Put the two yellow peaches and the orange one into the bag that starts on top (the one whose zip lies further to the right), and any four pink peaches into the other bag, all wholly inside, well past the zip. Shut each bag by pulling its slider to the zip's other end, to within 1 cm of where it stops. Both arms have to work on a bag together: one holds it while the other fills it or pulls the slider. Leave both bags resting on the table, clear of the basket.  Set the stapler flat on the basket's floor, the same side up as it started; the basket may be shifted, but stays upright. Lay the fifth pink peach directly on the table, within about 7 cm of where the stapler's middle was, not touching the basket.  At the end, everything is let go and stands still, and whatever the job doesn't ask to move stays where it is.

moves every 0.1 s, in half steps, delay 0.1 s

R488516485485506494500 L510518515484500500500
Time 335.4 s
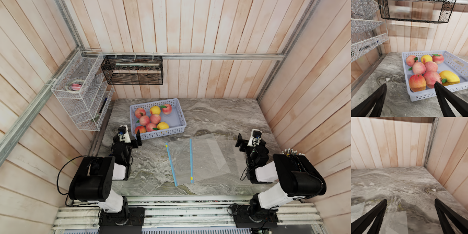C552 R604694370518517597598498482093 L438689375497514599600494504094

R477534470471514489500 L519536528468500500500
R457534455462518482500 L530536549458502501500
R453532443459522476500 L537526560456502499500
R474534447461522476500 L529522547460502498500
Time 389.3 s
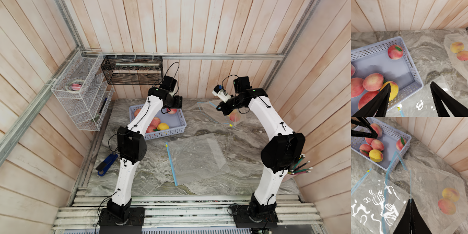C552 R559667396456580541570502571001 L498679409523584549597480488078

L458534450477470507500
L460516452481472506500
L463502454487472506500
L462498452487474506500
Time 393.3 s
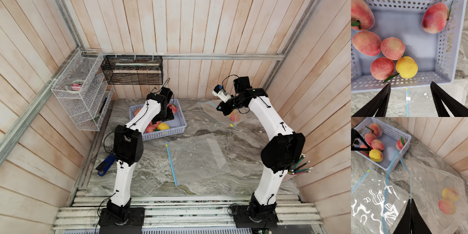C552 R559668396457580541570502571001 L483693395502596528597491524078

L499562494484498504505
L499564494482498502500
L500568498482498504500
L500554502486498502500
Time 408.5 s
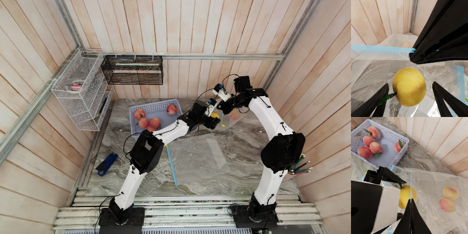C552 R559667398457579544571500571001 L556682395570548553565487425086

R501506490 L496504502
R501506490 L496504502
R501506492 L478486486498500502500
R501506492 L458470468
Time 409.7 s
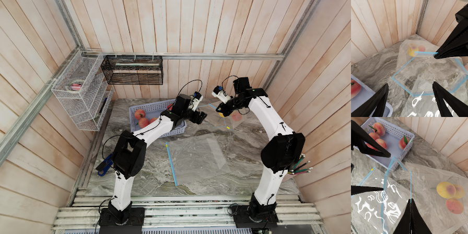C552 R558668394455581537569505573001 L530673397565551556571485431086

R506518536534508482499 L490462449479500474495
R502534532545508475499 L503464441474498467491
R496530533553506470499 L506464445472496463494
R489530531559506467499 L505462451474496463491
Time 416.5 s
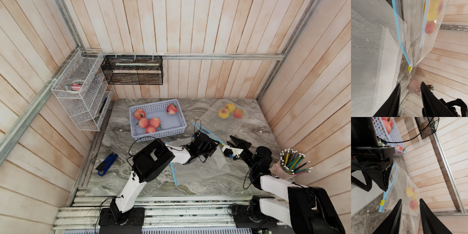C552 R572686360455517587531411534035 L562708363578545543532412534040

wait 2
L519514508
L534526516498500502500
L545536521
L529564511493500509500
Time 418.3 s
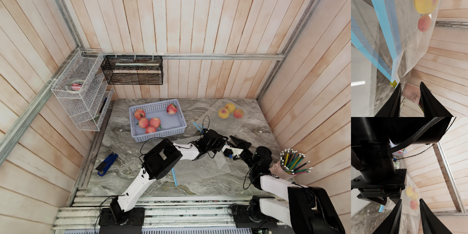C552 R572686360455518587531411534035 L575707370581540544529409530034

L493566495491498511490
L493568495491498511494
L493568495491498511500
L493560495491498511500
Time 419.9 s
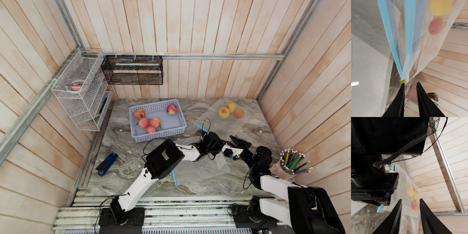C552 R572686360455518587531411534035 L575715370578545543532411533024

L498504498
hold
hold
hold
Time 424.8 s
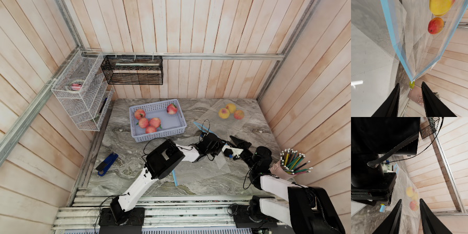C552 R572686360455518587531411534035 L573717368578545543533412533043

L498484500
L500482500
L500482500
L502484500
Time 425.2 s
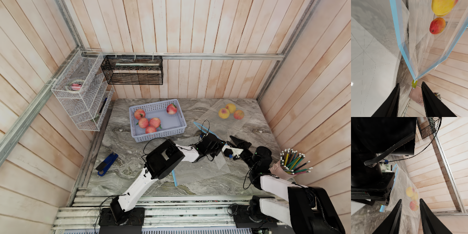C552 R572686360455518587531411534035 L573717368578546542533412534043

L502488502
L502494502
hold
hold
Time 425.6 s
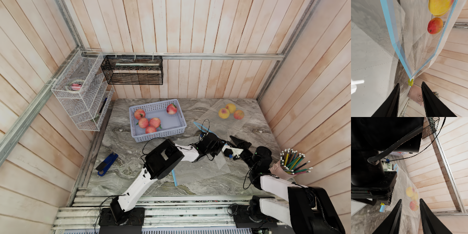C552 R572686360455518587531411534035 L573715368578545543533412533043

L506502503
L511504507
L513506507
L517506510500500500493
L519514512500500500493
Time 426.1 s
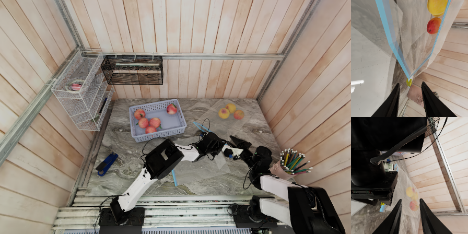C552 R572686360455518587531411534035 L574714369579544543532411533040

L517524510498500502495
L511534507
L504546504494500505500
L502548502495500507500
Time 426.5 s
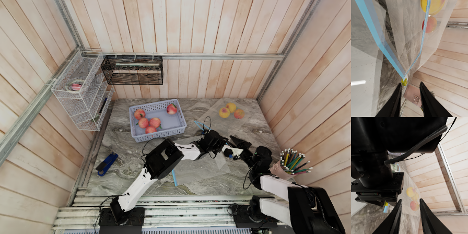C552 R572686360455518587531411534035 L576711370579543543531410532036

L504544502496500504500
L504544502496500504500
L502538502
L500522500
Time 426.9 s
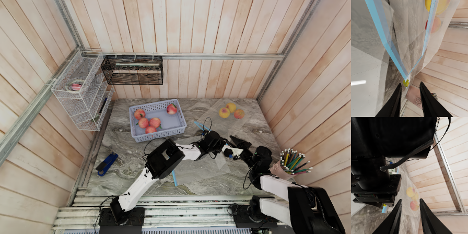C552 R572686360455518587531411534035 L576716370578545543533412533036

hold
L502490502
L502490502
L502492502
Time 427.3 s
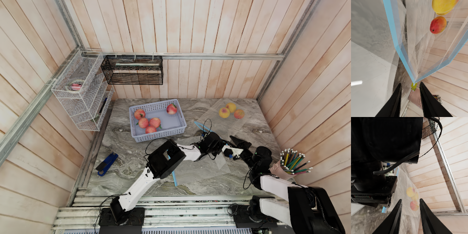C552 R572686360455518587531411534035 L576718370578546542534412534036

L502492502
L502492502
L500494500
L500496500
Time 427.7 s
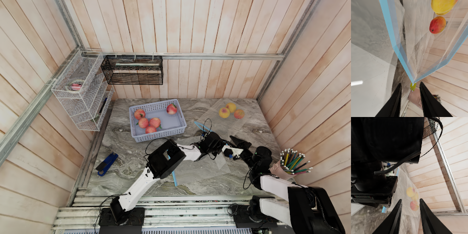C552 R572686360455518587531411534035 L576717370578545543533412533036

L500496500
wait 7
L500500500500498500493
L500500500500498500493
L498500500500500500486
L498500500500500500486
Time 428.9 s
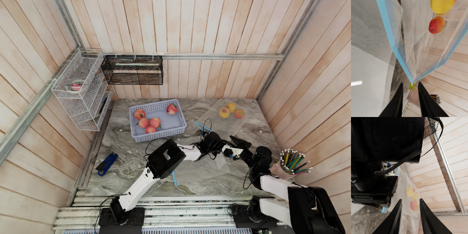C552 R572686360455518587531411534035 L576717370578545543533412533025

L500500500500500500486
L500500498500500500489
L498500500500500502491
L498502498498500502492
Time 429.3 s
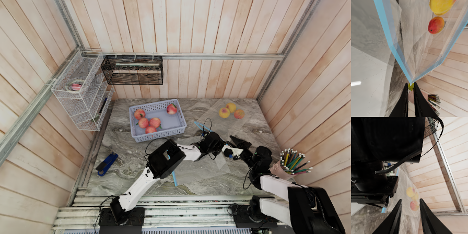C552 R572686360455518587531411534035 L576717371579545543532411533011

L498502498498500502495
L498502498500500502495
hold
hold
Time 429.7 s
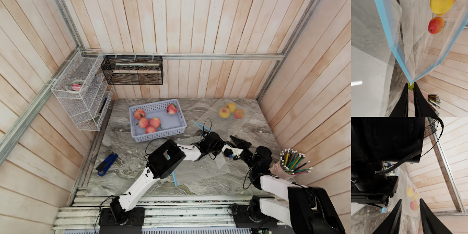C552 R572686360455518587531411534035 L576717371579545543532411533011

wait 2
L483474496496500504490
L467444494495502507490
L457410493495502507490
L459382497
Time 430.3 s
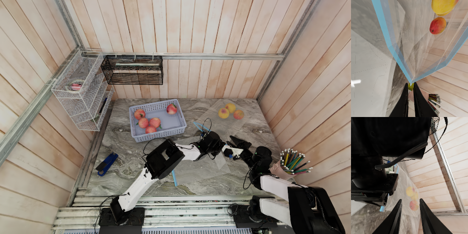C552 R572686360455518587531411534035 L573713368576549541536414536011

L463362510504500496490
L463362514507500493490
L473414511
L483460506
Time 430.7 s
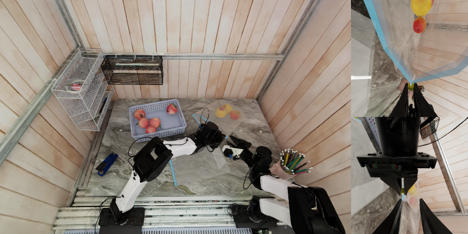C552 R572686360455518587531411534035 L568690370578544543531411534011

L492496503
L498504500
L498502502
hold
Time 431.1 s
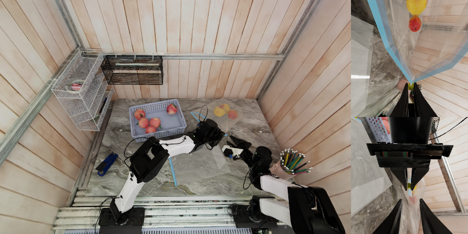C552 R572686360455518587531411534035 L567690370578546543532412535011

L498500504
L498500504
hold
hold
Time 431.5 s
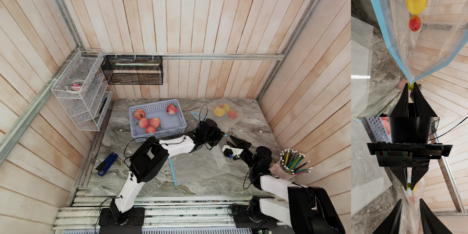C552 R572686360455518587531411534035 L567690370578546543533412534011

hold
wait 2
R497496512502500502500
R496494523506502501500
R497492527508502501500
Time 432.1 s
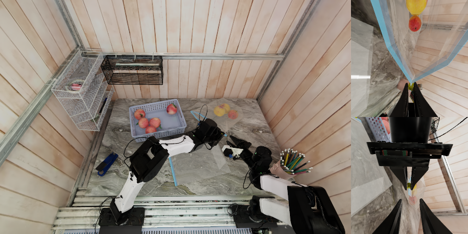C552 R572687361455518587531412534035 L567690370578545543533412534011

R494492523506502501500
R494492517
R493498513502500502500
R493506511
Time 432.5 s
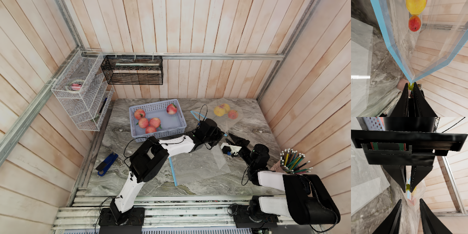C552 R571687364455517588531411533035 L567690370578545543533412533011

R493508511498498502500
R493508511498498502500
R495502507498500502488
R496498502500500502488
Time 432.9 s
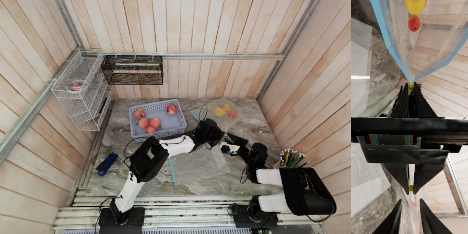C552 R571689366456518588531411534031 L567689370578545543533411533011

R496498500500500502493
hold
hold
hold
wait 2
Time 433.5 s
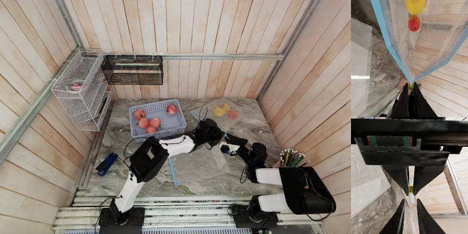C552 R571689366455518588531411534024 L567689370578545543533411533010

hold
hold
R500500500498500500476
R500500500500500500476
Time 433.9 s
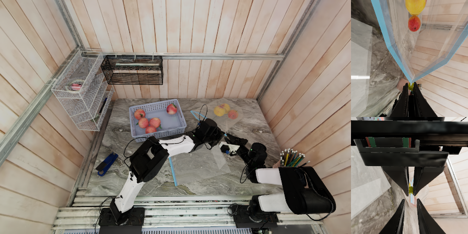C552 R570689366455517588532411534009 L567689370578545543533412533010

R500500500500500500491
L500502500500500500494
L500502500500500500495
L500502500500500502495
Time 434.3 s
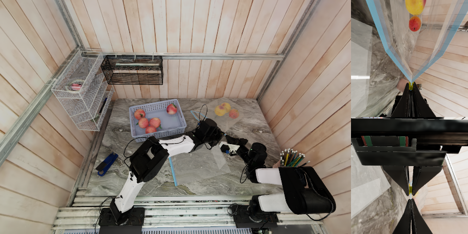C552 R571689366456517588532411534002 L567689370578545543532411533008

hold
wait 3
L491500507498504500493
L478500517500506500493
L456502539500506500493
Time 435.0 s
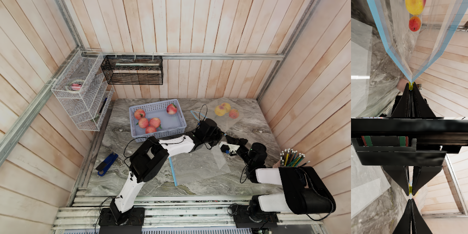C552 R571689366456517588532411534002 L567689371579545542532411533008

L438502555
L443502551
L438502555500502504493
L428502562
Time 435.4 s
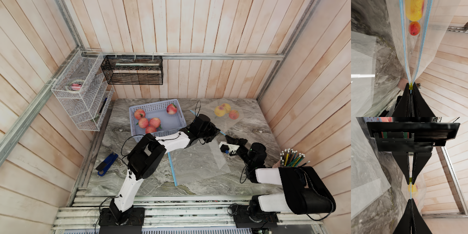C552 R570689366456518588532412534002 L560690377581544539532411533007

L434502558
L430502560
L430502560
L438502553
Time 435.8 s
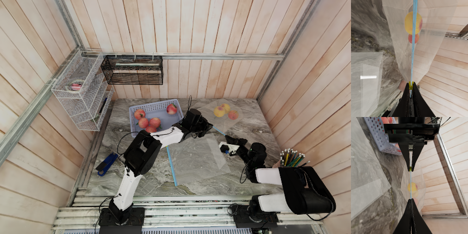C552 R570689366455518587532412534002 L551690386581544539532411533007

L436502557
L434504562
L442504557
L438506561498500504493
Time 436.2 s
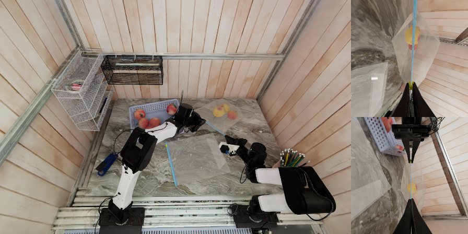C552 R570688366454517587532412534002 L541689394580544540532411533007

L436506561
L442506557
L442506555
L447506548
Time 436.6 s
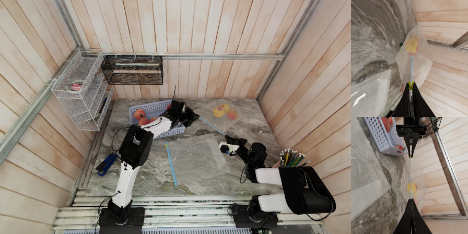C552 R570688366454517587532412534002 L534689402580545539533412534007

L453506546498498502494
L458506539
L469506530
L473504527500496502493
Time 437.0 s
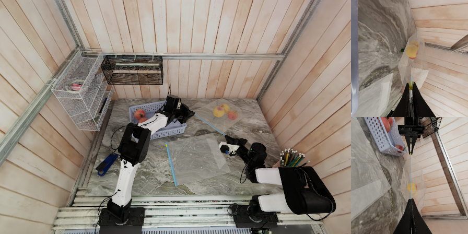C552 R570688366454517587532412534002 L528690408580545539533412534007

L477504527
L475502529500494502494
L475502531502494502494
L475500529502494502494
